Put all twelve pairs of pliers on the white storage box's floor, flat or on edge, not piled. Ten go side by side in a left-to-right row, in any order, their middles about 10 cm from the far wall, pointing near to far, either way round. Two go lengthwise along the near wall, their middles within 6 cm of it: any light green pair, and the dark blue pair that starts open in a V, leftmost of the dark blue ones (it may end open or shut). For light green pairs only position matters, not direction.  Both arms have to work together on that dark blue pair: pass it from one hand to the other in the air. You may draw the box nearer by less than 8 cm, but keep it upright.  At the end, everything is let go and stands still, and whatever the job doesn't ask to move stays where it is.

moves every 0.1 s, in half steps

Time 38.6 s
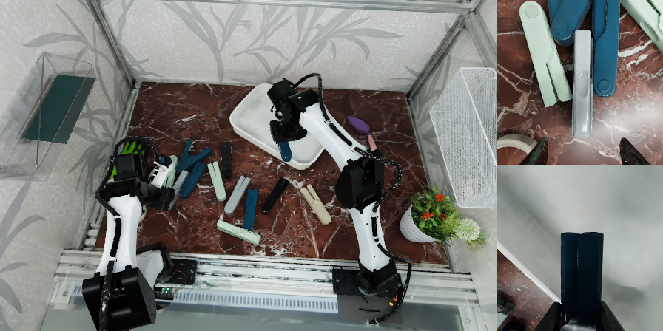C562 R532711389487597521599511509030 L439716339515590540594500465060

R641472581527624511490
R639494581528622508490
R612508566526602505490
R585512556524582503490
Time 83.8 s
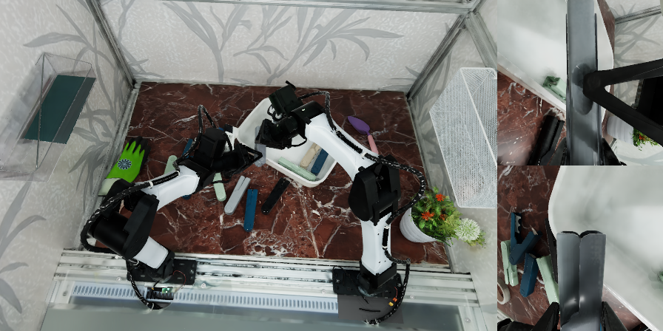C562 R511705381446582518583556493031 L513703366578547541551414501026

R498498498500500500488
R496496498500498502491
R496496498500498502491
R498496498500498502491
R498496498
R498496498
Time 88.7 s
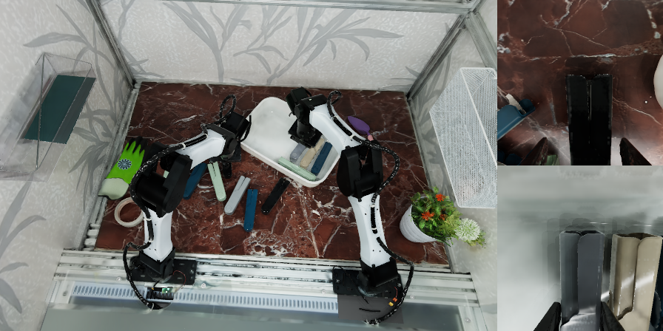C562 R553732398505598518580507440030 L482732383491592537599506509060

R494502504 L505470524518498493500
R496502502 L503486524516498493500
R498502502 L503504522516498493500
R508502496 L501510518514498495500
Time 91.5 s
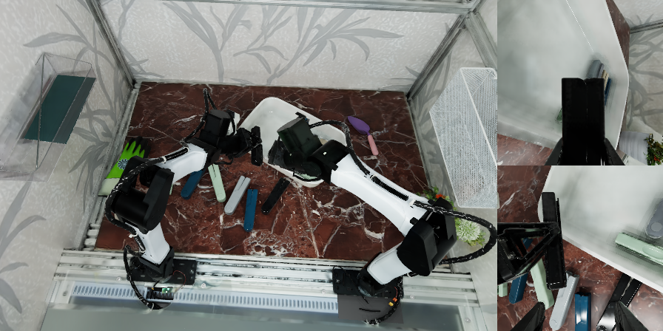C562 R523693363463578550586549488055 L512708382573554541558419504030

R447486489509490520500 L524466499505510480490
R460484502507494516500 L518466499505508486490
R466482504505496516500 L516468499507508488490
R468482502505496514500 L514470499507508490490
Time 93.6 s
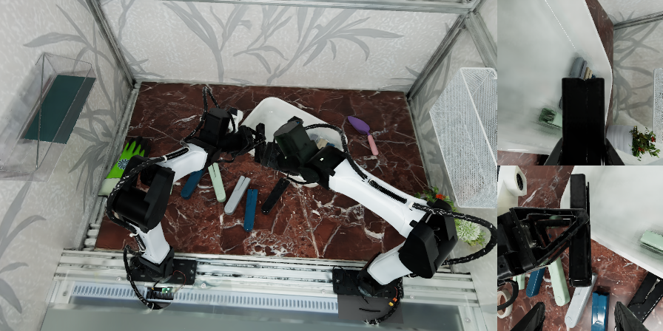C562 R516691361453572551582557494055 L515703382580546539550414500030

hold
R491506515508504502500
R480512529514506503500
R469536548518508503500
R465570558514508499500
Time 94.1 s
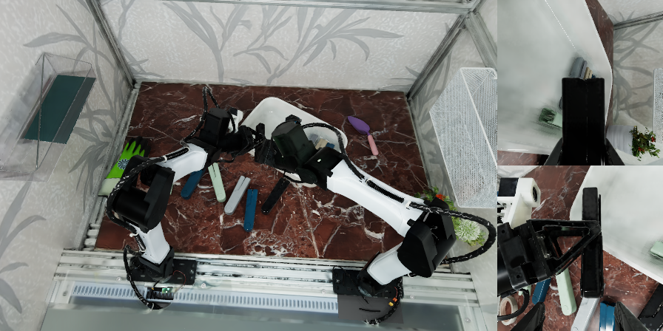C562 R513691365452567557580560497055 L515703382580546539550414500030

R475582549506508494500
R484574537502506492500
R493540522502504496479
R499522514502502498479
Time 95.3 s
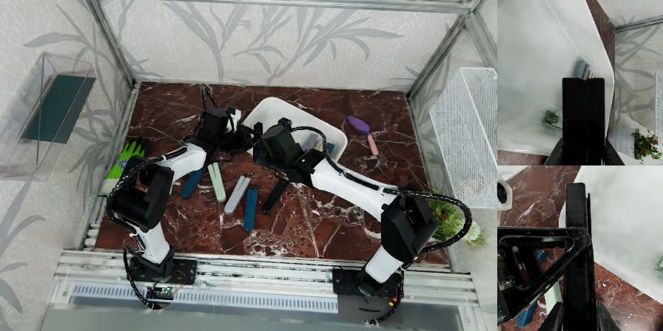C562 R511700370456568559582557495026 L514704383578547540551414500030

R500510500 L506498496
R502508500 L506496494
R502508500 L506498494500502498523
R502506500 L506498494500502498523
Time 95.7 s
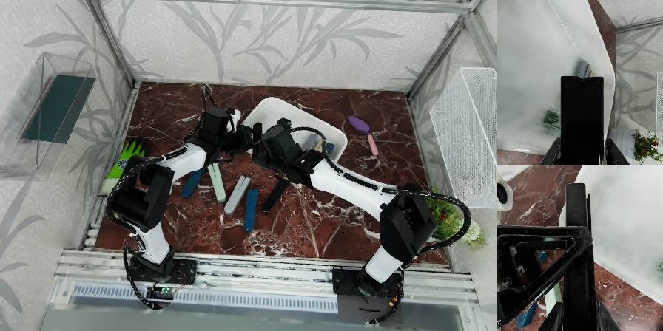C562 R510702371456568559582557496026 L514704383578548540551414501043

R504504498 L495496488498502498516
R504492496 L479496487498500500500
R506494494498500498490 L452498473490504507500
R510498491496500496490 L432502458483508511500
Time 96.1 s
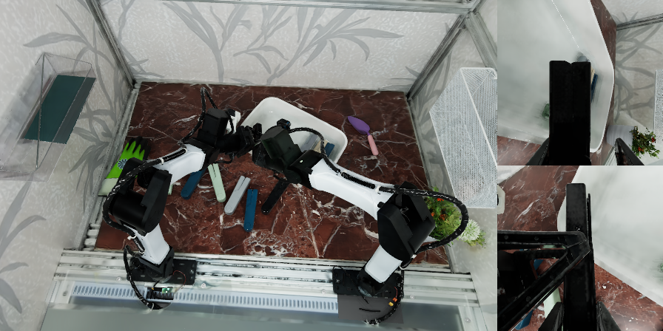C562 R510702371456568559582557496026 L512702380578549538552414503052

R528502506491512484490 L404518457478524529500
R547508521489522473490 L390540458472540546500
R574504566486544455490 L376556471475558565540
R598502603487564441490 L368572471476570575540
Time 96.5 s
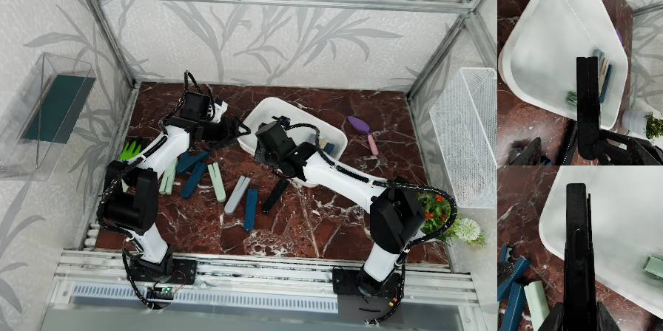C562 R514704377471575559587546484026 L497698382573563527567426496081

R613524626485574437490 L358598470477574585524
R621550622483578437490 L348608466479572591500
R605562583483562449490 L340604471483570597500
R583554552488548461490 L335596479487566601500
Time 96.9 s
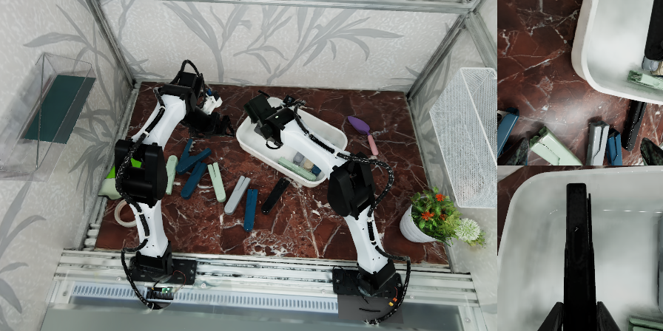C562 R526713400509581558584525452025 L479706386547588510586457473094

R557524511493528474490 L339588485491558597500
R534492502499516486490 L343582488491550593500
R524478495501510490490 L371568485488536573500
R518476497502506492490 L397554486487526557500
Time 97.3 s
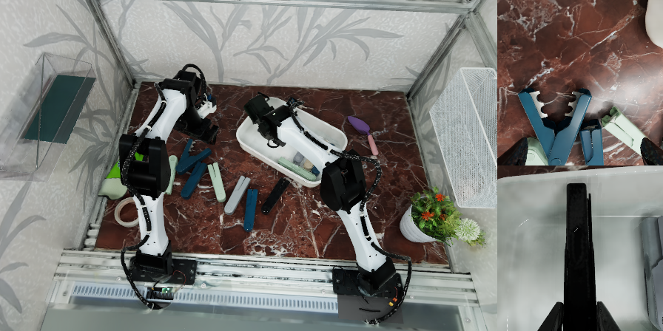C562 R530717402519581555581519445025 L464713388516598507588489454094

R516476497502504492490 L427542482486516537500
R516482495500504492490 L447536481483510525500
R516486495500504492490 L459536478483506517500
R516486495500504492490 L465536478481504513500
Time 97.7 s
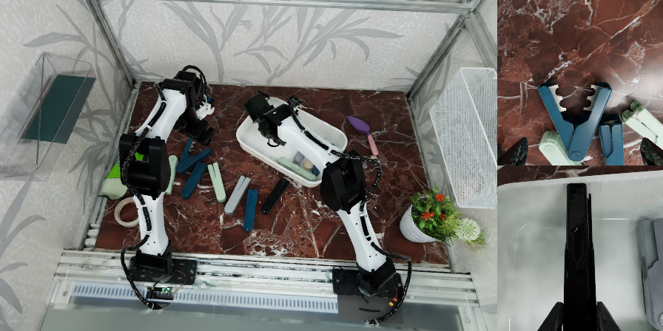C562 R531715402520581556581519444025 L458714389505600509586500449094

R512488497500502494490 L469536478481502511500
R510494497 L469534478481500511500
R506498498 L475530479482500509500
L483518485488500507500
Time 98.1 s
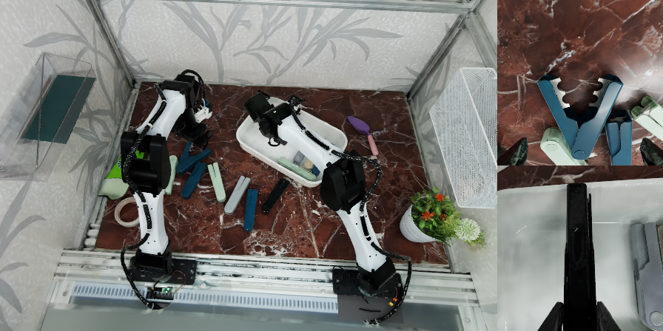C562 R532714401522580555581517443025 L455718387501600502586500449094

L493504490
L500498496
hold
hold
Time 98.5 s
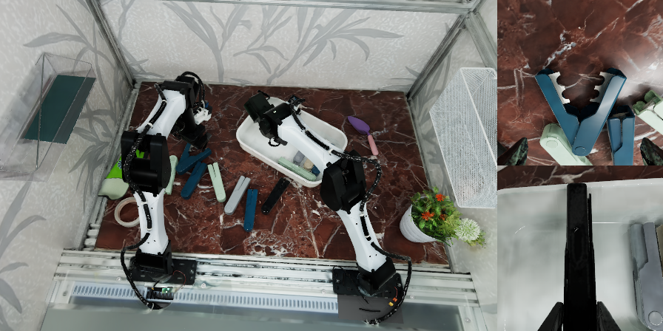C562 R532714401522580555581516443025 L454718386500600500586500448094

L502498502
L504498502
L502500502
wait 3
R490502501502500500490
R484506499502500498490
R470520502502500494490
R458538500501500490490
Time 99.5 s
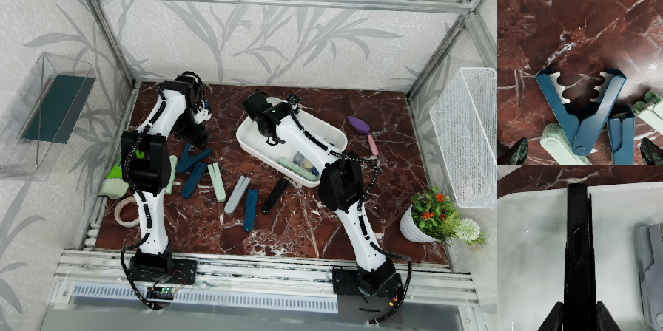C562 R531713403522579557581518444025 L454718386500600500586500448094

R466562496497500488490
R481578491491502488490
R500572492489502489490
R506558498491504490490
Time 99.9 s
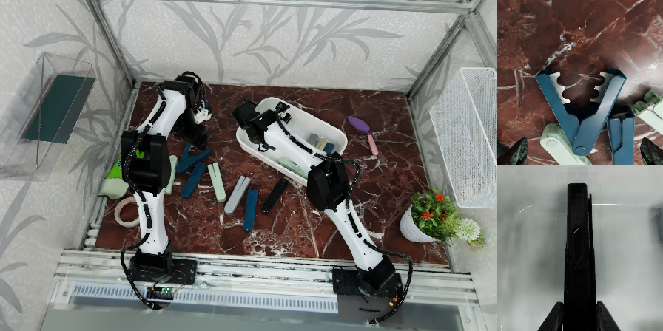C562 R525725402525580555582512444025 L454718386500600500586500448094

R506540498496504492490
R506526498498502494490
R508514496
R508510496
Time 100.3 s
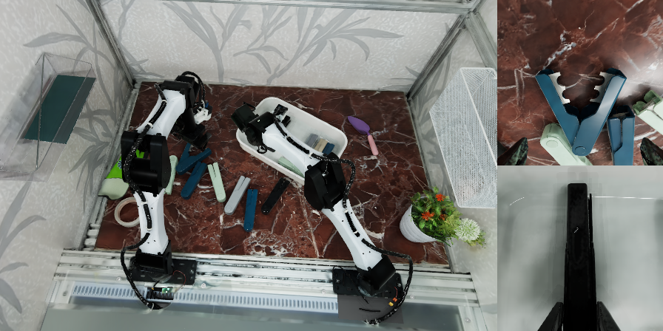C562 R525728403526580554582511444025 L454718386500600500586500448094

R508510496
R508512496
R508510496498502496514
R508512496498502496505
R508512494
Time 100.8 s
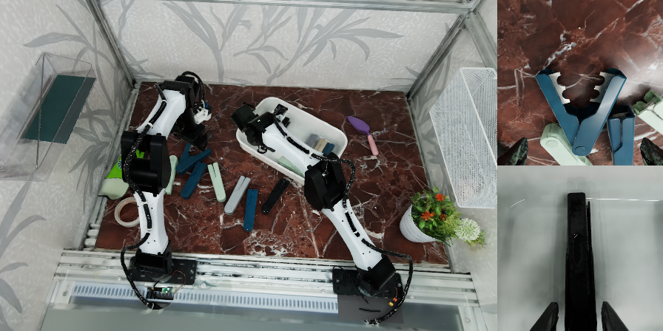C562 R525728403527579554582510444032 L454718386500600500586500448094

R506512494496502498495
R504510494
R500504498
R498504498
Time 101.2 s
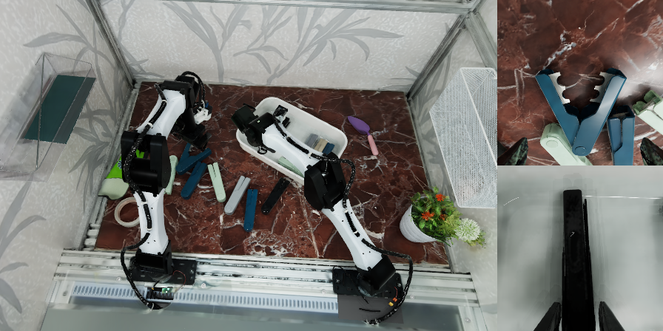C562 R526729402528580554582510443030 L454718386500600500586500448094

R498496498
R498486498500500502500
R498446500506500506500
R498410500513500511500
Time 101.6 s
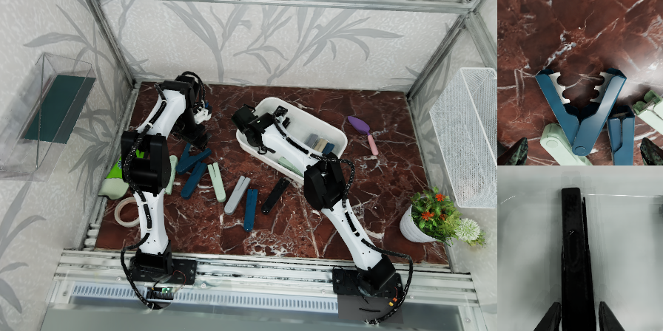C562 R526729402528580553582509443030 L454718386500600500586500448094

R500382472513500511500
R501356446513498513500
R498358392509498512529
R494378350505498510529
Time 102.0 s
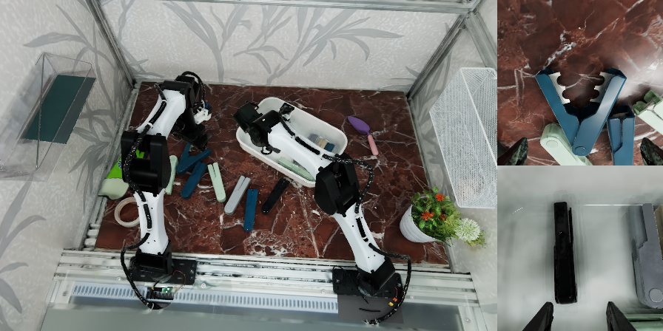C562 R528714392526579555581512443050 L454718386500600500586500448094

R492428320500498506517
R496466312498500504500
R503504326496502502500
R505524339498506504500
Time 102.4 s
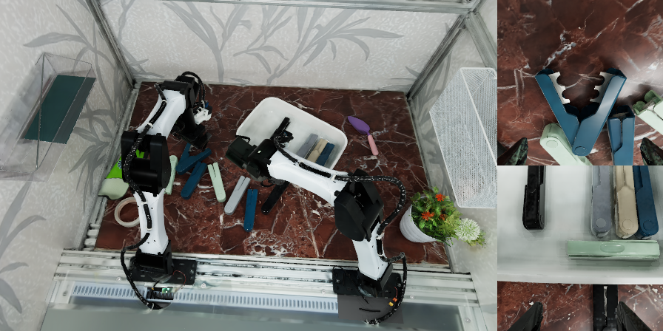C562 R526711365525581553584509446059 L454718386500600500586500448094

R508524385500508506500
R506518422502508508500
R502500464505508512500
R501488486505506512500
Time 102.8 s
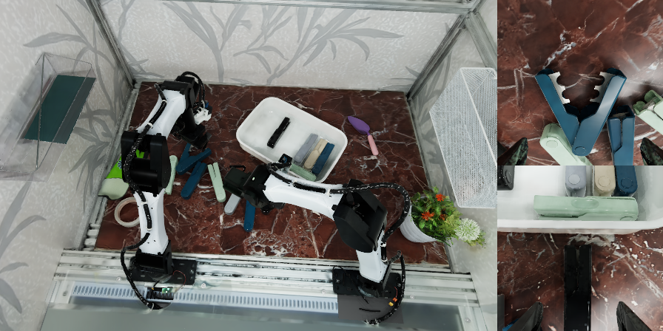C562 R527719349528581551583506445059 L454718385500600500586500448094

R500478494505504512500
R500476496503502510500
R502476496502500508500
R504478496500500506500
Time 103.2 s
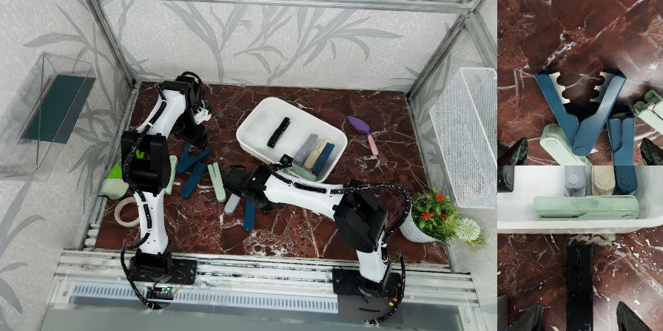C562 R527719349527581552582508444059 L454718385500600500586500448094

R504478496500500506500
R502480496
R502490496
R504500494
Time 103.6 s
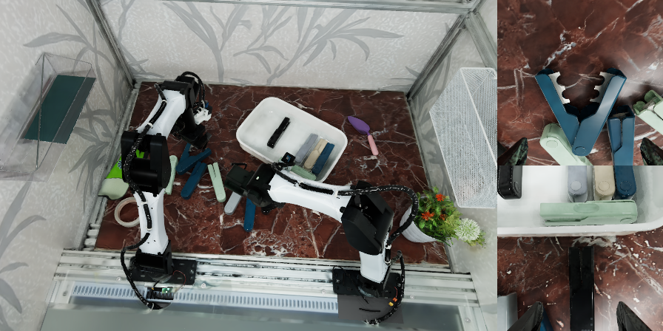C562 R527715349524581553582512444059 L454718385500600500586500448094

R504506496
R504504496
R502502498
hold
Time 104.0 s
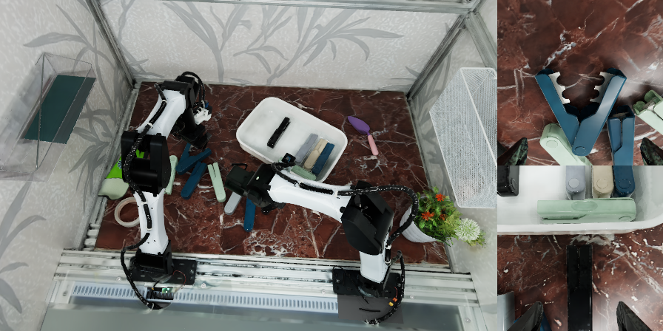C562 R527716348525582552582511444059 L454718385500600500586500448094

hold
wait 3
R494512502502500502500
R492524504504500504500
R490552507
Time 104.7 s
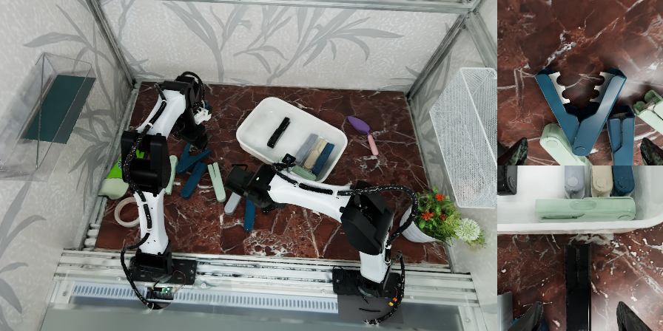C562 R527717348525582552582511444059 L454718385500600500586500448094

R490578509
R488588509
R490592507502500502500
R492572506
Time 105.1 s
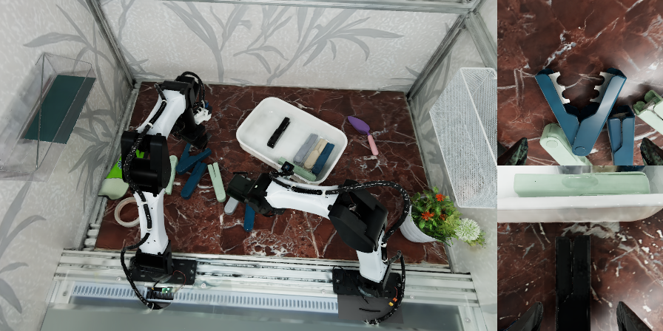C562 R528728348526582551582510444059 L454718385500600500586500448094

R492550506502500502500
R490530507
R494522506
R496520504500500500482
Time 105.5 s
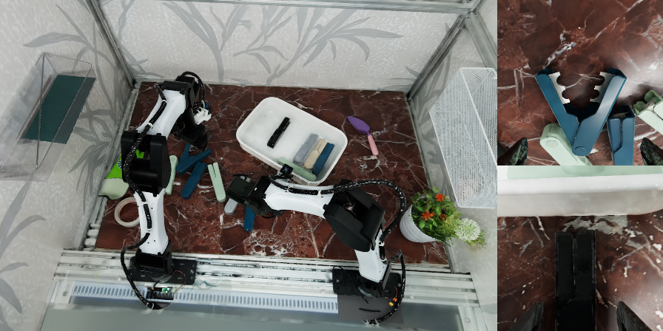C562 R527731348524582552582512444055 L454718385500600500586500448094

R498518502500500498482
R498518500500500498490
R500518502
R500516502
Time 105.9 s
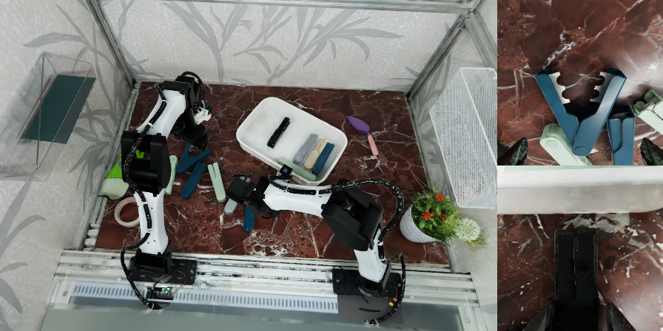C562 R527732348525582552582511444042 L454718385500600500586500448094

R500510502
R500504500500500500477
R500500500500500500477
R502500500500500498487
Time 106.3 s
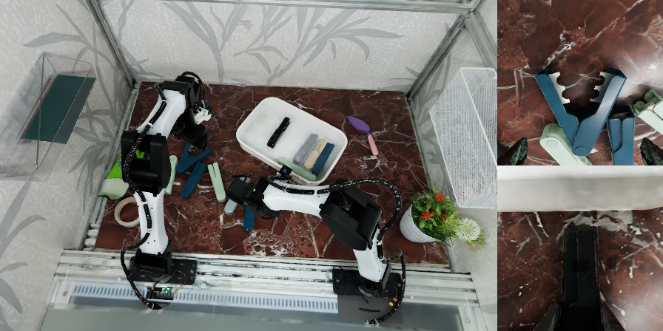C562 R527733348525582552582511444030 L454718385500600500586500448094

R502500500500500498489
R502500500500500498489
R502500500500500498489
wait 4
R508480492498500496490
R513462485496500492490
R509416477495500490490
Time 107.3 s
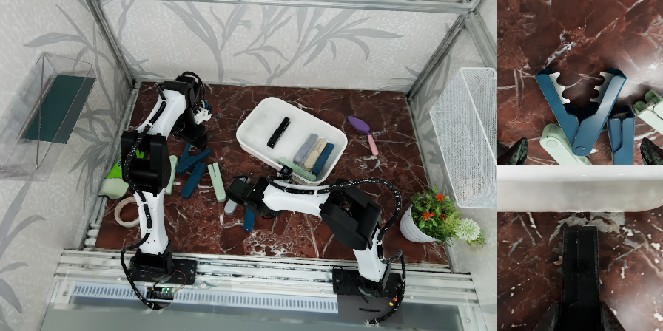C562 R528733347527582551582508443030 L454718385500600500586500448094

R499372476
R487342483
R489330487504500508490
R505344524507502510490
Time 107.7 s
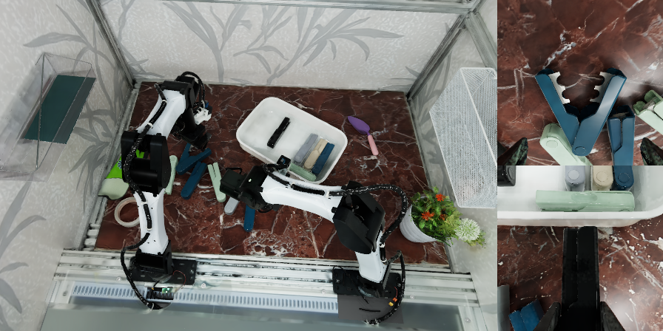C562 R525714347527582550583507444030 L454718385500600500586500448094

R517362555509502512490
R536398608511500509490
R552424653512500507490
R558448679514496505490
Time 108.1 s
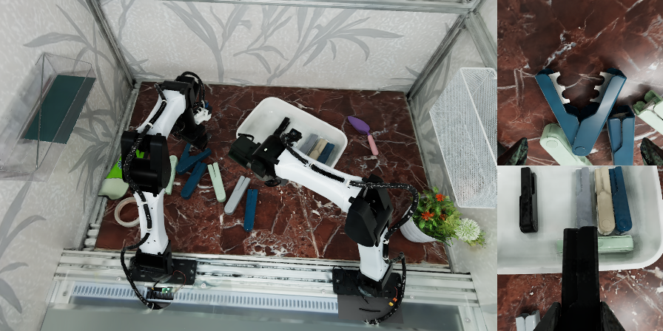C562 R529702360526582552580512441030 L454718385500600500586500448094

R546464690516492505490
R534494686516488503490
R528514685516486505490
R518538651514486505490
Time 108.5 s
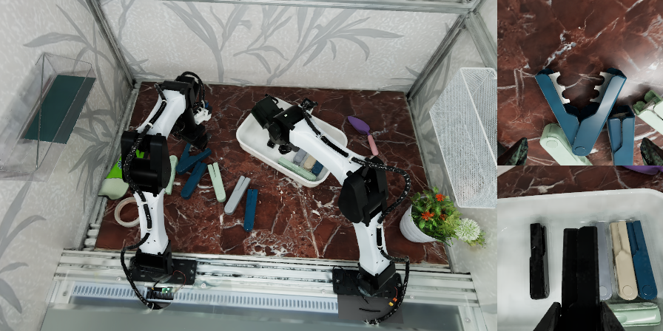C562 R541702388528580554579513440030 L454718385500600500586500448094

R507552624514488507490
R490548575510488507490
R480538543510488507490
R477516521509490510490
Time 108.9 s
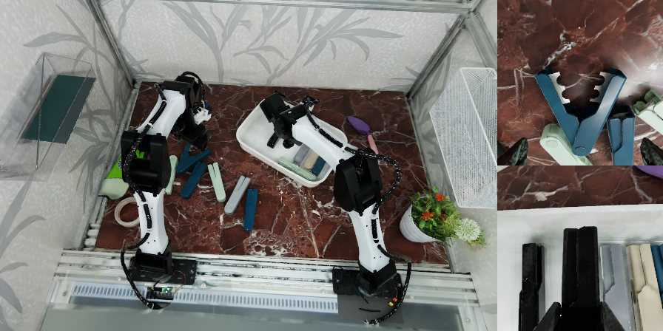C562 R545715401528579554581511442030 L454718385500600500586500448094

R481500515509494510490
R479484517509494510490
R481482517509496510490
R483482515509496510490
